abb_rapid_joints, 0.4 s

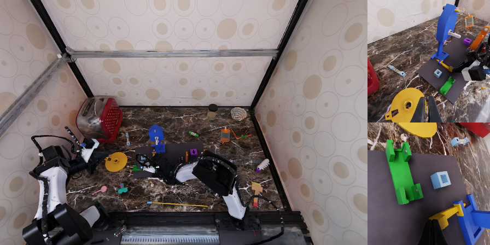R joints 60 117 57 20 13 -35, 278 108 34, 57 54 -62, 81 -20 55, 0. L joints 36 60 43 -54 61 68, 242 303 206, 65 -61 -45, -68 -74 1, 6. Camera -127 -56 885, 64 -1 -77, -1 -100 0
T_ROB_R: MoveAbsJ [60.1,116.7,57.0,20.4,13.3,-35.2], vmax, fine, tool0;
T_ROB_R: g_MoveTo 0.0;
T_ROB_L: MoveAbsJ [35.7,60.5,43.4,-53.7,60.5,68.1], vmax, fine, tool0;
T_ROB_L: g_MoveTo 5.7;

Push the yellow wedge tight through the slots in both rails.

T_ROB_R: MoveAbsJ [58.5,118.0,59.0,18.6,11.7,-36.5], vmax, fine, tool0;
T_ROB_L: g_MoveTo 5.6;
